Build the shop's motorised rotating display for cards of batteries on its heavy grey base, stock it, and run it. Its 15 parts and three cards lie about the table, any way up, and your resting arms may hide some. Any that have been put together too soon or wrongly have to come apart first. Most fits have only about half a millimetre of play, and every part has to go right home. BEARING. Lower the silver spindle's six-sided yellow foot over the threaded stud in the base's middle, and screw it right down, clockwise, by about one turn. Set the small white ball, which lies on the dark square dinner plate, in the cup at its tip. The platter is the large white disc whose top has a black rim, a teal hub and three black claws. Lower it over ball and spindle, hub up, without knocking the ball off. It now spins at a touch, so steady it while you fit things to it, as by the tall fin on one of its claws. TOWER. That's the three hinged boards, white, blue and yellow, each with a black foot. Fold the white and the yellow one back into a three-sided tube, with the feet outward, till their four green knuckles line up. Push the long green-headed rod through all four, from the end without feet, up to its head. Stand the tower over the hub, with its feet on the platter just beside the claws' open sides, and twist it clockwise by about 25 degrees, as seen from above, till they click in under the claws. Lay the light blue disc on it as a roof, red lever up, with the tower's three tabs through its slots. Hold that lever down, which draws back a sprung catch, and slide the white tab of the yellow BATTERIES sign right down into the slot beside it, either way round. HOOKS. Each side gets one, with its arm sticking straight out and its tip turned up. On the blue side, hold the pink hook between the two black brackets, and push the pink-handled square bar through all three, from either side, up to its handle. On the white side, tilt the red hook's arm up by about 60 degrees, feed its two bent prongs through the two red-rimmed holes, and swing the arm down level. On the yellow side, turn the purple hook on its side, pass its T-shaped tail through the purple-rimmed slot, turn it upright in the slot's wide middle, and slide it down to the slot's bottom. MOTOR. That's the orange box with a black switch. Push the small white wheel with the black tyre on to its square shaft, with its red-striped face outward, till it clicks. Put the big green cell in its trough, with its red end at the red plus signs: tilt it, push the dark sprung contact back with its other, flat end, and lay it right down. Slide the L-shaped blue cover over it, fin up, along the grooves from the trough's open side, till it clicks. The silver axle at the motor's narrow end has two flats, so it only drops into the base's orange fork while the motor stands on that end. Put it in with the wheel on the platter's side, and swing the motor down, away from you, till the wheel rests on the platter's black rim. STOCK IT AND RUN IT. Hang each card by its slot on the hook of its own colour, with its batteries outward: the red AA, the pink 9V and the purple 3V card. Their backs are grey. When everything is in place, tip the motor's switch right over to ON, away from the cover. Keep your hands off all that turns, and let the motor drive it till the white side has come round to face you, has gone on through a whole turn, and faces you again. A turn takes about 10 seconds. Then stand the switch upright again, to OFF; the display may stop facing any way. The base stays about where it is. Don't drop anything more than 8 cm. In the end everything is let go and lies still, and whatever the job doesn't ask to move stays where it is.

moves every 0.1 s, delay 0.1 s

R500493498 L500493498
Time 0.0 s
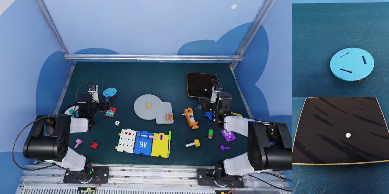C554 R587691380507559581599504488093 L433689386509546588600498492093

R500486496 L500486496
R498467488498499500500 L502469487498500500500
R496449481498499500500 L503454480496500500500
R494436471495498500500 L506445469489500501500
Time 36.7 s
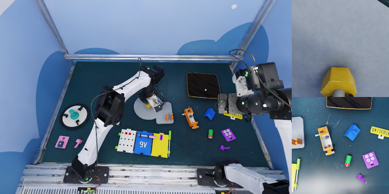C554 R577630334502587549600501496093 L502702381497600504413500450012

L503503496499500500512
L501500502501500501506
L497499509504499501500
L495499512505498502500
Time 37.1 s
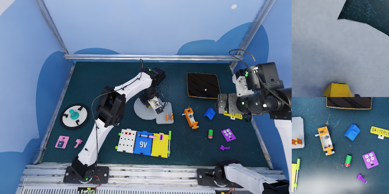C554 R577630334502587549600501496093 L505703376500600498412499452024

L494499513506498503500
L495499513506497503500
L495499513505496502500
L495499512505485502500
L497499511504474502500
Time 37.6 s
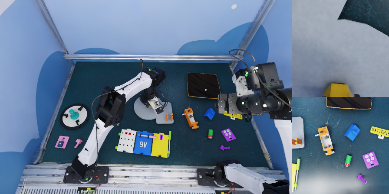C554 R577630334502587549600501496093 L504703377499600498413499450024

L499498508504454501500
L500498507503439500500
L500498506503428499500
L500498505502421499500
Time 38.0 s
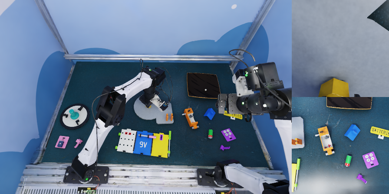C554 R577630334502587549600501496093 L504703378497600499441498420024

L500498505502418498500
L500498504502416498500
L500499503501416499500
L499499502500415499500
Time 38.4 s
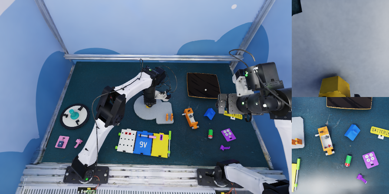C554 R577630334502587549600501496093 L504703380499600500513500401024

L498499501500415499500
L498500500500415499500
L498500498499415499500
L497500498499415498500
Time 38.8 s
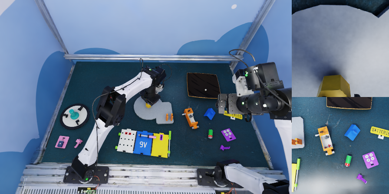C554 R577630334502587549600501496093 L503703381500600500580500441024

L497500498498414498500
L497501497498414498500
L498501496498414498500
L498501497498415498500
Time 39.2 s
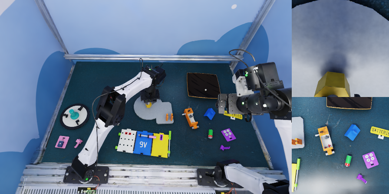C554 R577630334502587549600501496093 L502703381502600500598498517024

L498501497498418498500
L498501498498422498500
L499501497499438499500
L498501497498452499500
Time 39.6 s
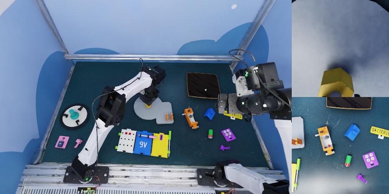C554 R577630334502587549600501496093 L502703380503600502559497580024

L498501497499470500500
L497501498499482500500
L498501497499491501500
L497501498499495501500
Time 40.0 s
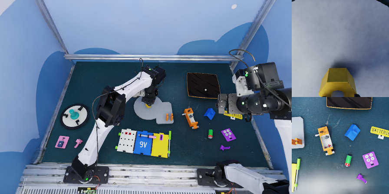C554 R577630334502587549600501496093 L503703379503600502533497594024

L497501498499497501500
L497501498
L497501498
L498501498
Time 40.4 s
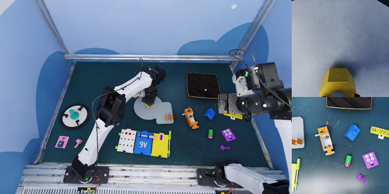C554 R577630334502587549600501496093 L503703379503600502529497596024

L498501498
L498501498
L498501498
L498501498
L498501498
L498501498
L498501498
L498501498
L498501498
L498501498
L498501498499500501495
L498501498499500501495
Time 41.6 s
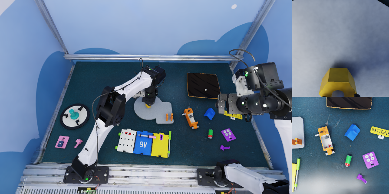C554 R577630334502587549600501496093 L503703379503600502529497596023

L498501498499500501495
L498501498499500501495
L498501498499500500495
L499501497499500500495
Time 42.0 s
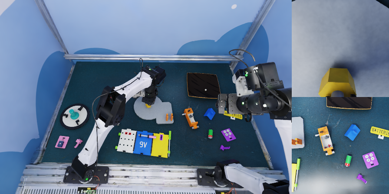C554 R577630334502587549600501496093 L502703380503600503529497596016

L499501497499500500495
L499501498498500500495
L499501498
L499501498
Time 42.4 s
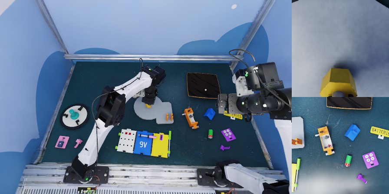C554 R577630334502587549600501496093 L502703379502600503529497596012

L499501498
L499501498499500500508
L500501498
hold
L500501498
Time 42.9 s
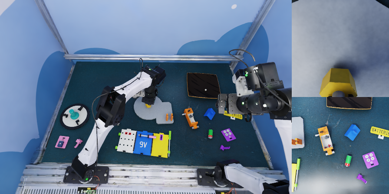C554 R577630334502587549600501496093 L502703379502600503529497596012

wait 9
L499501499499505501500
L499501499499511501500
L499501499499525501500
L499501499499538501500
L499501499500550502500
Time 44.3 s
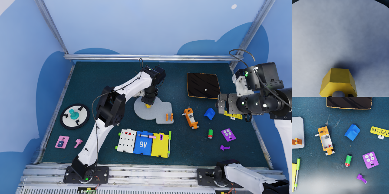C554 R577630334502587549600501496093 L502703379503600502541497591012

L500502500500558502500
L500501500500563502500
L501501501500565501500
L501501502501567501500
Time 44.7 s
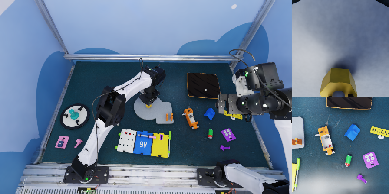C554 R577630334502587549600501496093 L501703379502600500581499558012

L502501502501567501500
L503501503501568500500
L504501503501568500500
L504501504502568500500
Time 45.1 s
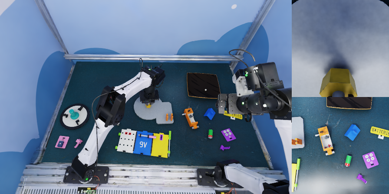C554 R577630334502587549600501496093 L501703380500600498600500500012

L505501504502568500500
L505501505502568499500
L505500505502568499500
L506500504502568499500
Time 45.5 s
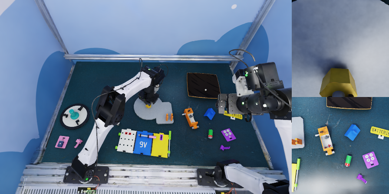C554 R577630334502587549600501496093 L501703380497600497581501441012

L507500504502568499500
L507500503502568499500
L508500503501569498500
L508500502501569498500
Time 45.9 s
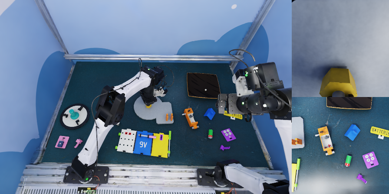C554 R577630334502587549600501496093 L501703381496600499530500405012

L509500501501569498500
L509499500500569498500
L509499499500569499500
L509499498500567499500
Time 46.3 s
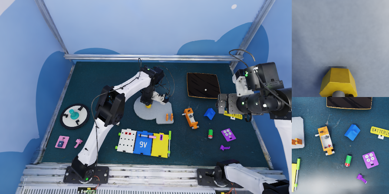C554 R577630334502587549600501496093 L501704381495600501468500405012

L509499497499564499500
L508499497499551499500
L508499496499540499500
L508498496499526498500
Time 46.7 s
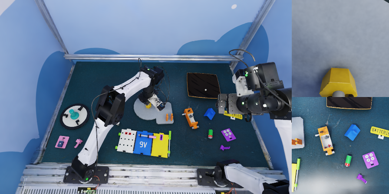C554 R577630334502587549600501496093 L502704381496600503424499436012

L507498495499516498500
L507498495499510498500
L507498495499506498500
L507498495499505498500
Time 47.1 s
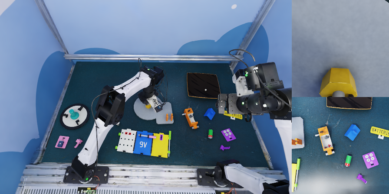C554 R577630334502587549600501496093 L502704381496600504415499448012

L507498495499504498500
L506498495499503498500
L506498495
L506498496
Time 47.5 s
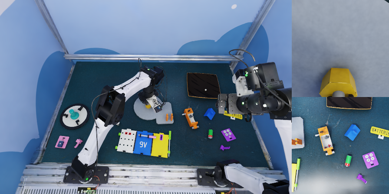C554 R577630334502587549600501496093 L502704381496600504413499450012

L506498495
L506498495
L506498495
L506498495
L506498495
L506498495
L506498496
L506498495
L506498495
L506498495499500498514
L506498495499500498512
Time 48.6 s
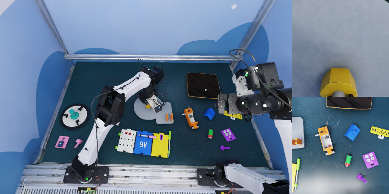C554 R577630334502587549600501496093 L502704381496600503413499450014

L506498497500500498507
L504498503
L504498505502499498500
L504498505502499498500
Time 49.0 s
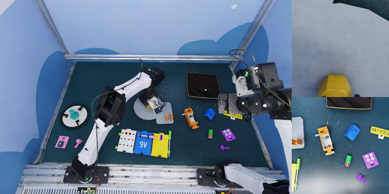C554 R577630334502587549600501496093 L502704379496600501413497451024

L505498505502498498500
L505497505502497498500
L505497505502484498500
L506496505502472498500
L506495506503453498500
L505495509504438498500
L503495510505426498500
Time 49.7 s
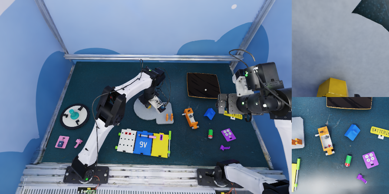C554 R577630334502587549600501496093 L503704377496600498429496430024

L501495510504419499500
L499495510504416500500
L497496509503414500500
L496496507502417501500
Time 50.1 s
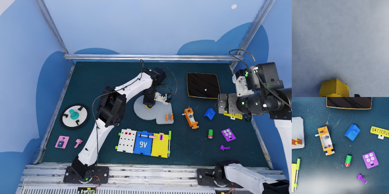C554 R577630334502587549600501496093 L505704379499600499494498400024

L495496505501420501500
L495496504501435501500
L495496503500450501500
L496496502501468501500
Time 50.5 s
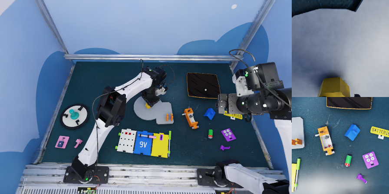C554 R577630334502587549600501496093 L504704381499600499560500420024

L498496502501481500500
L499496504501489500500
L499496504501494500500
L500496504502496500500
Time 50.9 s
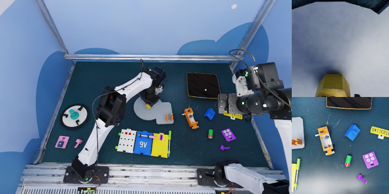C554 R577630334502587549600501496093 L503704380499600498574500433024

L501496506502497499500
L502497507503498499500
L502496507503499499500
L502496507503500499500
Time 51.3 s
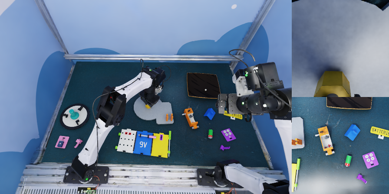C554 R577630334502587549600501496093 L502704379498600497576500435024

L502497507503500499500
L502497507503500499500
L502497507503500499500
L502497507503500499500
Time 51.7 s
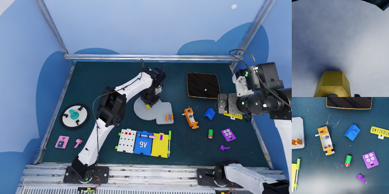C554 R577630334502587549600501496093 L502704379498600496576500435024

L502497506503500499500
L502497506503500499500
L501498505
L501498505
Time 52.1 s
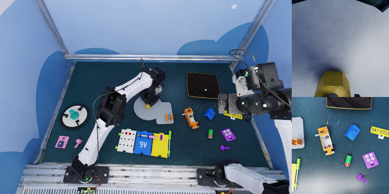C554 R577630334502587549600501496093 L502703380498600497576500435024

L501498504
L500498502502500500495
L499498501501500500495
L499498500500500500495
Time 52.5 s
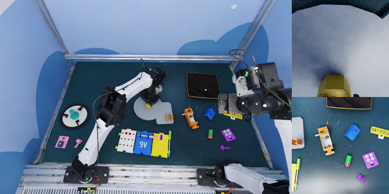C554 R577630334502587549600501496093 L503703381498600499576500435021

L500498499500500499495
L500498499500501499495
L501499499500501499495
L501498498500501499495
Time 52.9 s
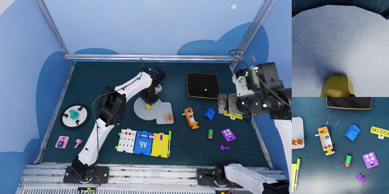C554 R577630334502587549600501496093 L502704381498600499576501435014

L502498497500501499495
L502498497
L502498497
L502498497
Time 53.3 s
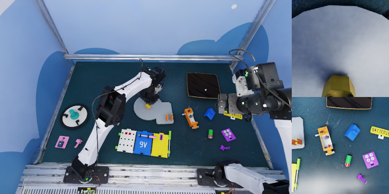C554 R577630334502587549600501496093 L502704382498600500576501436012

L502498497499501500508
L502498497
L502498497
L502498498
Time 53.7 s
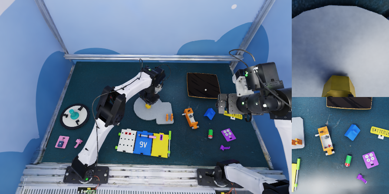C554 R577630334502587549600501496093 L502704382498600500576501435012

L502498498
L501498498
L501498498
L501499498
L501499498
L501499498
L501499498
L501499498
L501499499
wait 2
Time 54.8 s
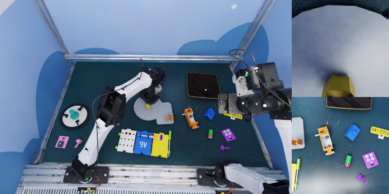C554 R577630334502587549600501496093 L502703381498600499576501435012

L500499500500505499500
L500499500500510500500
L500499500500523500500
L500499500500535500500
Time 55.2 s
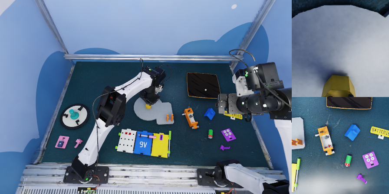C554 R577630334502587549600501496093 L502704381498600499572501431012

L500499501500547501500
L500499501501555501500
L499499502501560501500
L499499502501563501500
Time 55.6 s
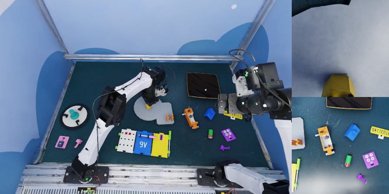C554 R577630334502587549600501496093 L503704380497600499537500407012

L499498502501564501500
L499498503502564501500
L499498504502564500500
L499498504502564500500
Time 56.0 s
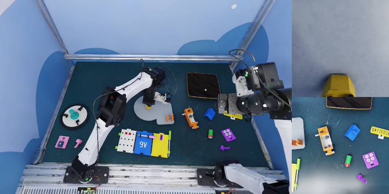C554 R577630334502587549600501496093 L504704379496600499477498403012

L499497505502561500500
L499497505502558500500
L499497505503546500500
L500497506503536499500
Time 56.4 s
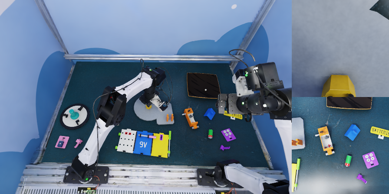C554 R577630334502587549600501496093 L504704378496600499428497430012

L500497506503522499500
L500497507503513499500
L500497507503507499500
L500497507503504499500
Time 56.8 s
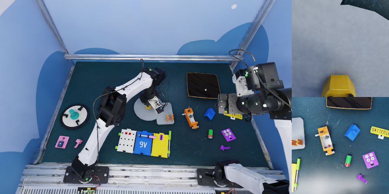C554 R577630334502587549600501496093 L504704378496600499414496449012

L500497507503502499500
L500497507503501499500
L500497507503500499500
L500497507503500499500
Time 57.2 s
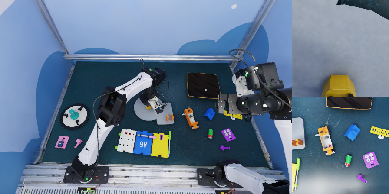C554 R577630334502587549600501496093 L504704378496600500413496451012

L500497507503499499500
L500497506503499499500
L500497506503499499500
L500497506503499499500
L500497506503499499500
L501497506503499499505
L500497505
L499497504
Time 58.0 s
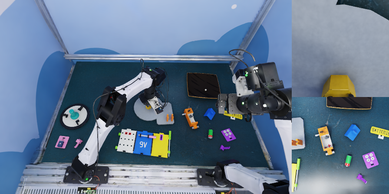C554 R577630334502587549600501496093 L504704378496600500413496451012

L499497504
L500497504
L500498503502500499514
L500498503502500499510
L500500501501500500505
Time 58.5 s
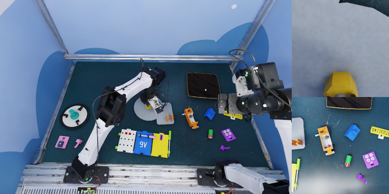C554 R577630334502587549600501496093 L504702379498600502413499451020

L498511496497500502500
L498517496496500502500
L498516496496500502500
L498516496496500502500
L499516496496500502504
L498515496496500502500
